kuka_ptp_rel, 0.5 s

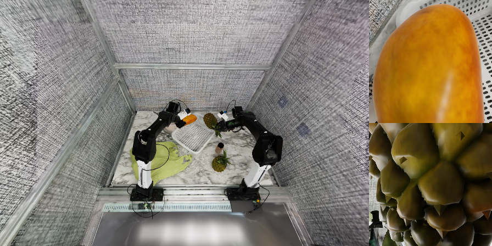R joints 2 107 91 -61 -54 -4, 384 -155 196, 11 80 -58, 27 -59 -76, 22. L joints -19 115 99 -36 17 38, 479 80 169, 45 -48 -75, -84 -50 -19, 67. Camera -132 79 882, 64 -1 -77, -1 -100 1

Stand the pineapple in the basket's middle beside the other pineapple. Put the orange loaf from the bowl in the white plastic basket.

R: PTP_REL {A1 -4.06, A2 -6.30, A3 -9.67, A4 4.85, A5 -4.29, A6 12.24}
R: GRIP(0.0)
L: PTP_REL {A1 -10.59, A2 -1.03, A3 -9.96, A4 8.43, A5 -13.31, A6 -13.12}
L: GRIP(26.6)
